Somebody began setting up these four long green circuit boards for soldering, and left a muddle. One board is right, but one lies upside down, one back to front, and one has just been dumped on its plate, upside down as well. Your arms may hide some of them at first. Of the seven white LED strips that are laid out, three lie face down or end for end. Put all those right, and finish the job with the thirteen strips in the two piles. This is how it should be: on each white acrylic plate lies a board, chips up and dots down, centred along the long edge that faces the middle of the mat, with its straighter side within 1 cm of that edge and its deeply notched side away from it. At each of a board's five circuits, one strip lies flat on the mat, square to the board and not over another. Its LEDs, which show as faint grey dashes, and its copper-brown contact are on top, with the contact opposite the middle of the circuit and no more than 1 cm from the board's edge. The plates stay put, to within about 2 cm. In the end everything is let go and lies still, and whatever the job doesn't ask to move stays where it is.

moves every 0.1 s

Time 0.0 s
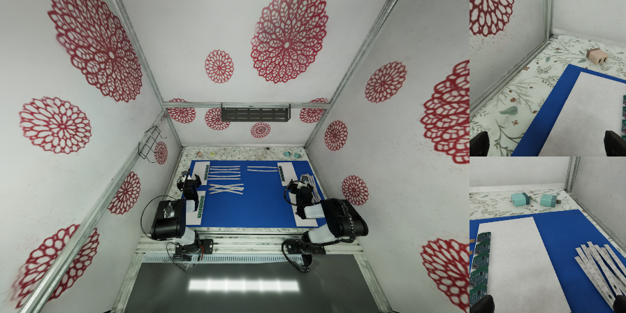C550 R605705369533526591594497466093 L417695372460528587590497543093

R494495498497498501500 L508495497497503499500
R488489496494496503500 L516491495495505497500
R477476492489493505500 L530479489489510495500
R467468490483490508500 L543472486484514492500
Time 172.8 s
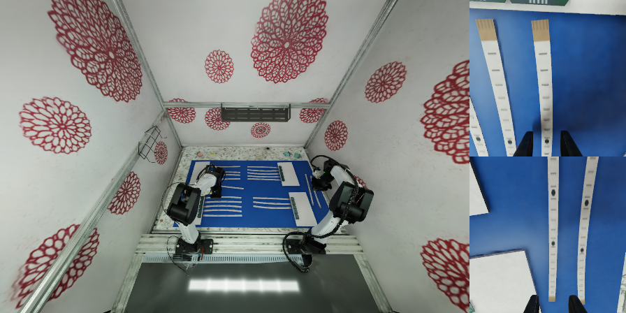C550 R625710349501600501598499479023 L463718349498600502495498600022

R502535504501500499500
R502539504 L500496499
R503536506503500499500 L500492500
R502526506503499498500 L501482501
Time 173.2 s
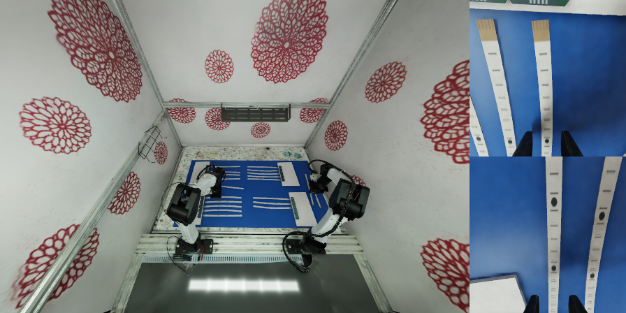C550 R626720349501600500598499479023 L463717348498600502495498600023

R499519504503499499500 L501474502
R498514502 L507468512500503500500
R497512499 L512467520500506500500
R497509498 L519473533499510500500
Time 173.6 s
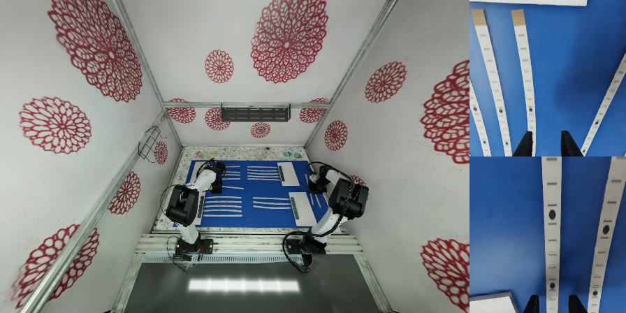C550 R626723350502600502598499479023 L465707355499600507496493600023

R497508498 L523484540496514501500
R498506498 L521495536494514502500
R497506498 L518499527494513502500
R497506497 L511499511494510502500
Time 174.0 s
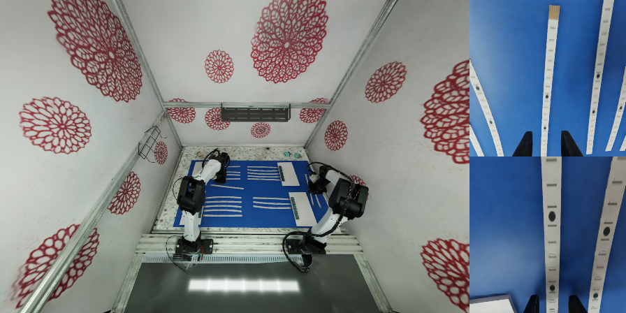C550 R626724350502600503598499479023 L471704369500600507507493600023

R497506497 L508500502495507502500
R497505498 L505502496495505501500
R498502500 L504504495496504501500
L504504497496503501500
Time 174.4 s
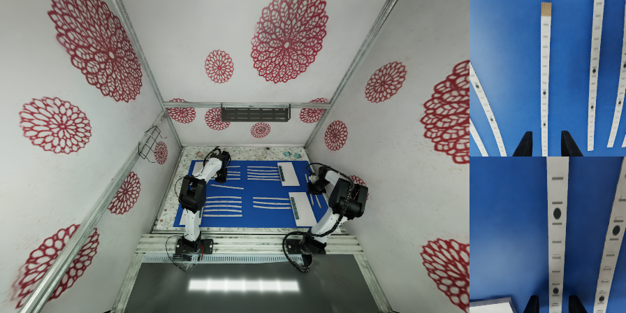C550 R626725350502600503598499480023 L472703369499600505510495599023

L504504499497502501500
L504504499497502501500
L504504499
L503502498
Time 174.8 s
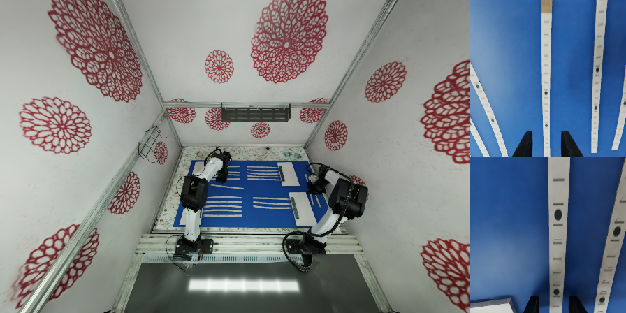C550 R626725350502600503598499480023 L473704369498600503512497599023

hold
hold
hold
hold
hold
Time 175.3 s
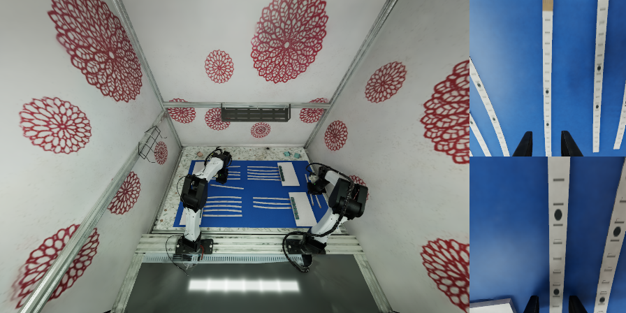C550 R626725350502600503598499480023 L473704369498600502512498599023

R500500499499500500490 L497505501
R500500499499500500490 L493510502500499499500
R500500499499500500488 L489520503
R500500499499500500493 L486530503
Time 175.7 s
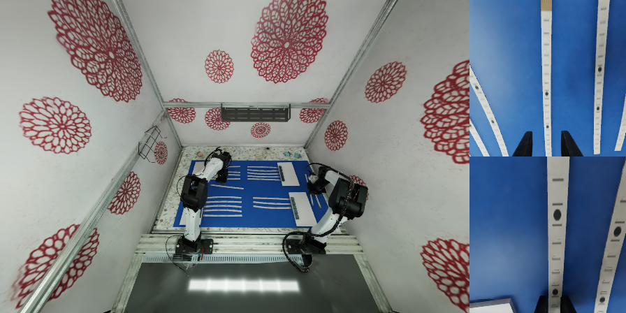C550 R626725350502600502598498480009 L472706369499600502513498599023

R500496500 L486535505501499500500
R500491500 L490534508
R500481501 L496528509504500499500
R501471502 L497523509504500499500
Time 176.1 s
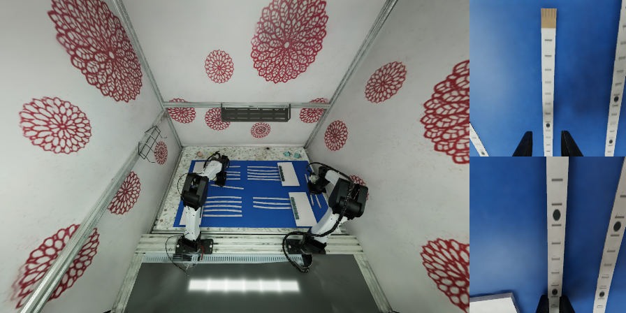C550 R625723349501600501598499480008 L470715369499600501513499599023

R490466499501492500500 L496518505503499500500
R479464493501484500500 L495515502
R456467480501467500500 L494513499500499500500
R439471470502455500500 L494511499
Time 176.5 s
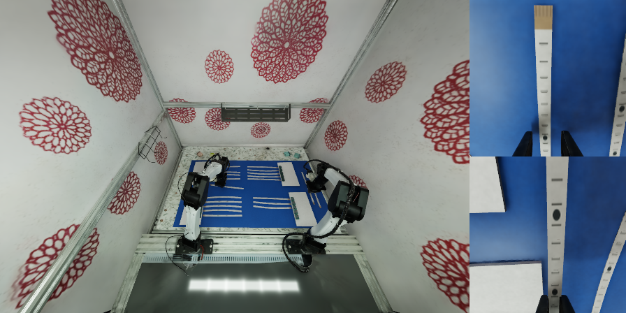C550 R618716347502600501600498498008 L470718370499600503513497599023

R428479461501446500500 L495509500
R426485461501442500500 L495508499
R428489463501441500500 L495507499
R428491464501441501500 L495507498
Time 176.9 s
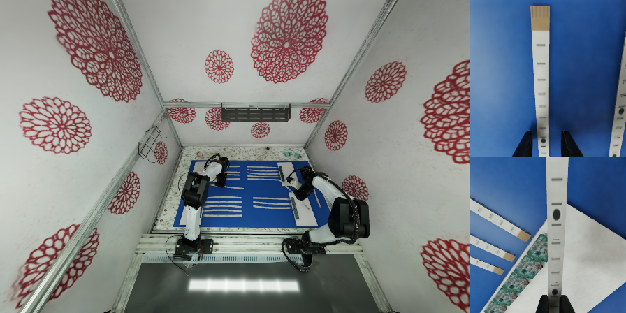C550 R594712333502600501583498556008 L470719370500600503513497599023

R428494464501441501500 L495506498
R428496463501442502500 L495506498
R434502465501447502500 L496505499
R441506467501452502500 L497502501
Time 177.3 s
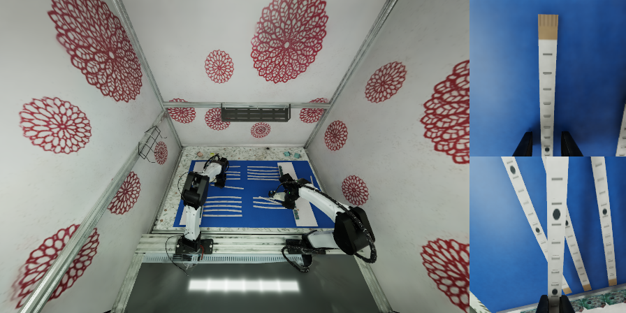C550 R573713322502600501535499594008 L469720369499600502512498599023

R463511479501467503500
R480514490502480504500
R495516501503491504500
R500516504503496504500
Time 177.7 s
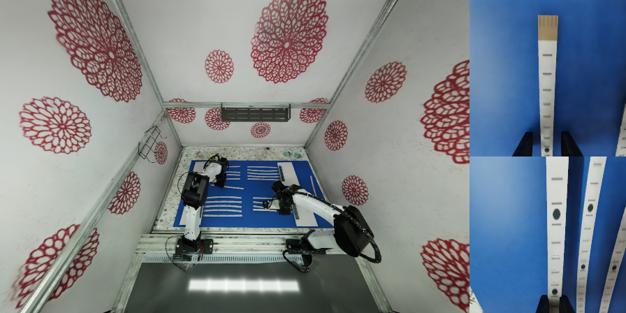C550 R568718317502600500512500599008 L469720370500600502512498599023

R502514506503498504500
R503512506502499504500
R501508506502499503500
R500505505502499503500
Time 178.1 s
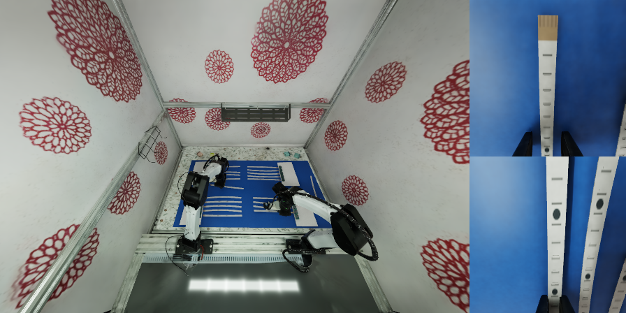C550 R569722318501600500512500599008 L469720370500600502512498599023

R498502504502499503500
R499500503502499503500
R498499502502499503500
R499499502
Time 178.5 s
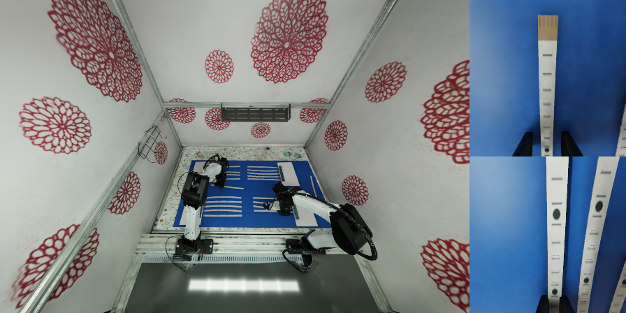C550 R569723318501600501511499599008 L469720370500600502512498599023

R498498501
R498497502
R498497502
R498497501
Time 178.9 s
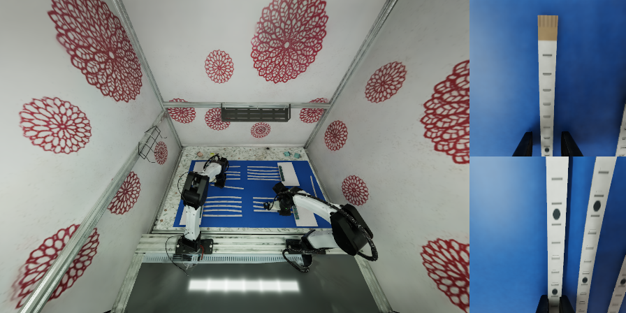C550 R569723318500600502511498599008 L469720370500600502512498599023

R498498500
hold
hold
hold
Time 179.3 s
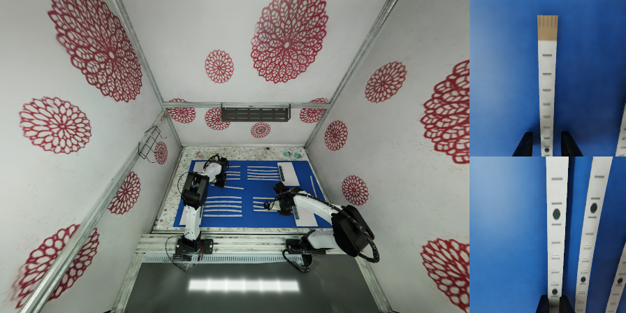C550 R569723318498600502511498599008 L469720370500600502513498599023

hold
R500500500500500500515 L499500499500500501490
R500500500500500500515 L499500499500500501490
R500500500500500500511 L500500499500500501488
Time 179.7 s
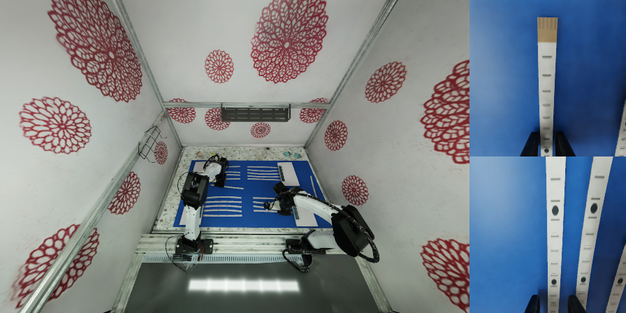C550 R569723318498600502511498599022 L469720370500600502512498599012

L500500500500500501493
R500496500 L501496500
R500492501 L501491501
R500483501 L501481502
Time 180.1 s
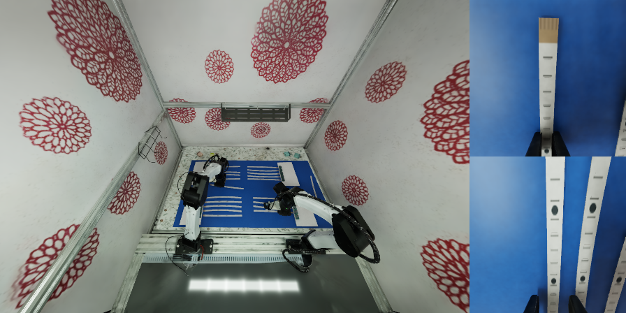C550 R569722318498600502511498599023 L469720370499600502512498599008

R500474502 L502470504
R510470508499508500500 L501461518503498500500
R521472511499515499500 L501456530505497500500
R545481514498529499500 L498464550507494500500
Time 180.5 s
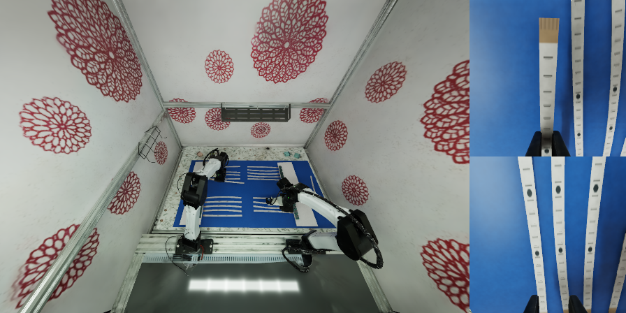C550 R571715321497600504517496598023 L470711376500600508511492599008

R560487516497538499500 L496475562508492500500
R570489520498546499500 L495491566507491500500
R570489524499547499500 L494500564507491500500
R570491526498548499500 L495508543503493501500
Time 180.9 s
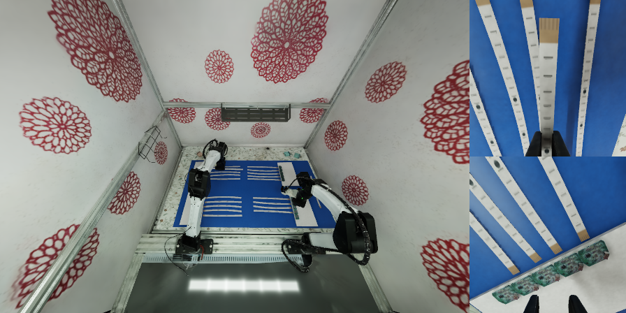C550 R594712328499600504564498577023 L468708403500598521503479598008

R571494526498548499500 L495512525499495501500
R572494526498549499500 L494513505495497501500
R572494526498550499500 L494512499496498500500
R569494525498548499500 L494509496497499500500
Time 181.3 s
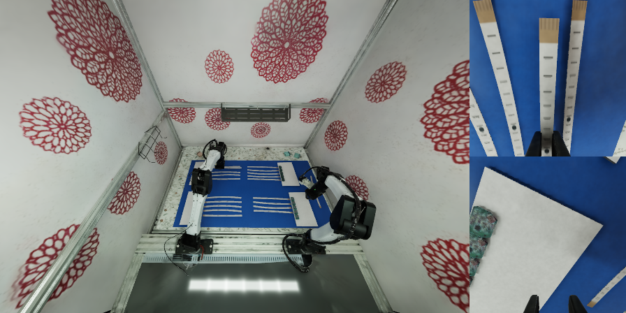C550 R616710337500600504594499535023 L465715407498598519500481598008

R566495522498547499500 L494508496
R553496516497539499500 L497503499
R542497512497533500500 L499499500
R525498506496523500500 L502494502
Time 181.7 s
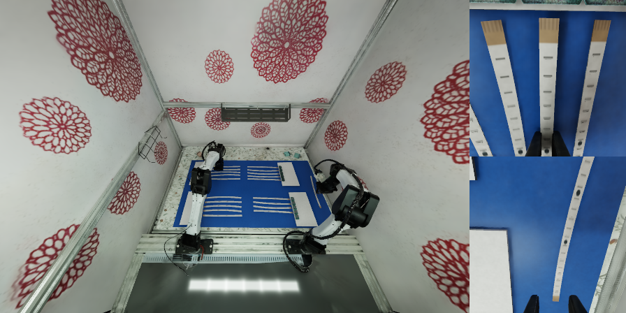C550 R632709344501600505600499497023 L463719406497598517499483599008

R514499501496515500500 L503493501
R506500498496509500500 L503492500
R504501498497506500500 L503492499
R505501499497504499500 L503492499
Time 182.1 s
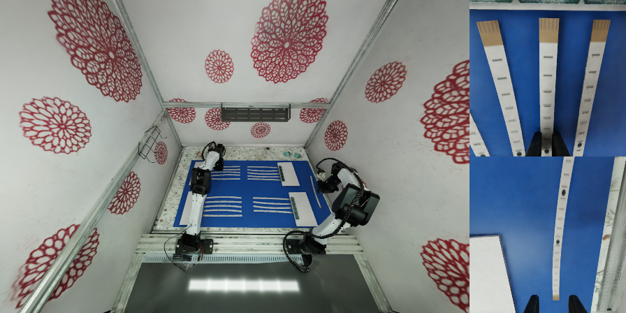C550 R633709345501600504599499490023 L463719406498598517499483598008

R505501500497503499500 L503491500
R505501500497503499500 L503491500
R504501500498502499500 L503491500
R503501499 L503491500
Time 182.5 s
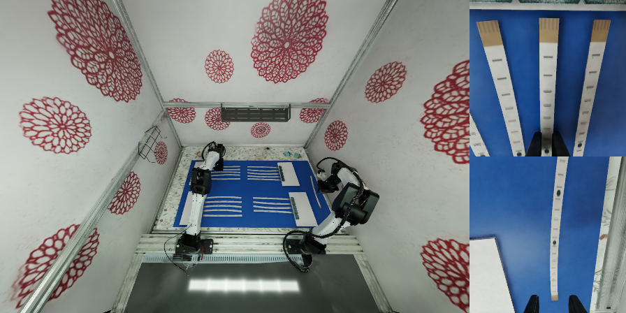C550 R634709345501600502599499488023 L463719406498598517499483598008

R502500499 L502491500
L502491500
L502492501
L502493501
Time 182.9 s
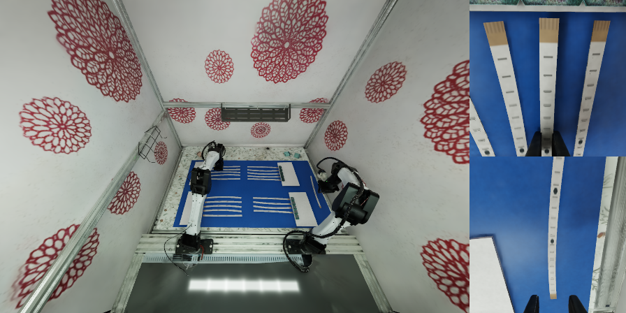C550 R634709344502600501599498487023 L463718406497598517499483598008

L501495502
L501497502
hold
hold
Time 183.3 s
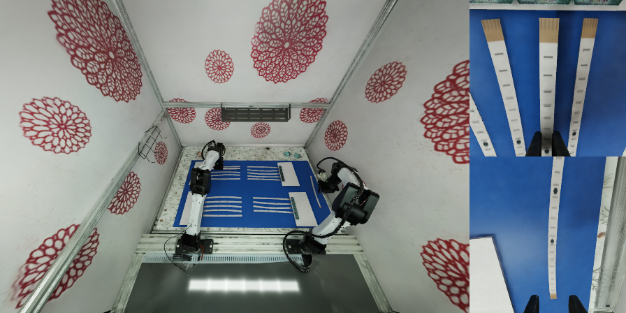C550 R634709344502600501599498487023 L463716406498598519499481598008

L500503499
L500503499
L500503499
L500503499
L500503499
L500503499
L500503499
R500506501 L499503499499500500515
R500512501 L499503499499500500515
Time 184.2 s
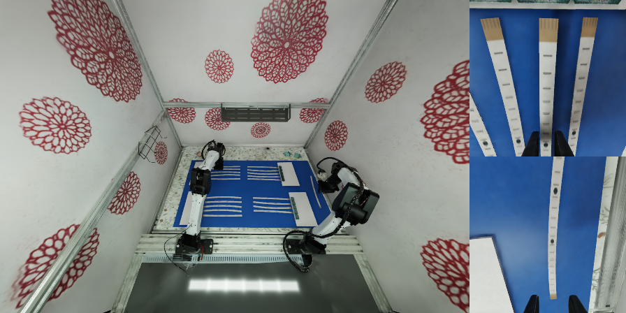C550 R634709345502600501599498487023 L463716406498598519499481598017

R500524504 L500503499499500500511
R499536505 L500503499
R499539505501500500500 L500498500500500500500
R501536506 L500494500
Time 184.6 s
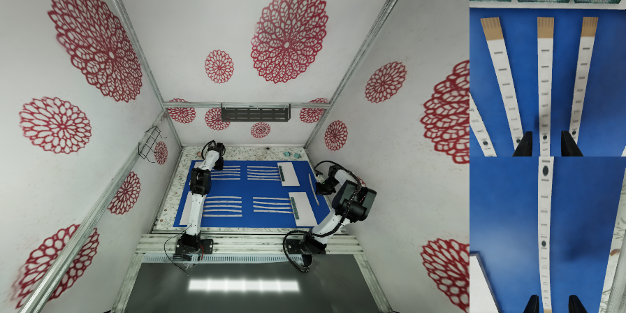C550 R634717345501600500599499487023 L463716406498598519499481598023

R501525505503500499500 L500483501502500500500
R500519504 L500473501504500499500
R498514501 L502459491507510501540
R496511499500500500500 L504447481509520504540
